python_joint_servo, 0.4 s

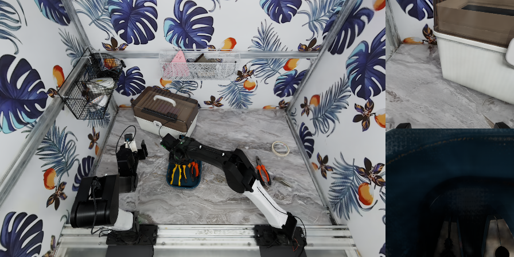R joints 55 144 124 -53 11 58, 346 134 20, 32 13 -94, -5 -99 -16, 32. L joints 6 83 18 53 0 0, 379 338 134, 97 9 -23, 10 -100 0, 63. Camera -134 61 882, 63 0 -78, 0 -100 1
right.servo_j([0.966, 2.522, 2.172, -0.919, 0.192, 1.010])
right.gripper.move(0.032)
left.servo_j([0.099, 1.449, 0.306, 0.920, -0.005, -0.006])
left.gripper.move(0.063)

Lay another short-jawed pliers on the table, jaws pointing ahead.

right.servo_j([0.964, 2.524, 2.178, -0.925, 0.189, 1.009])
right.gripper.move(0.000)
left.gripper.move(0.064)
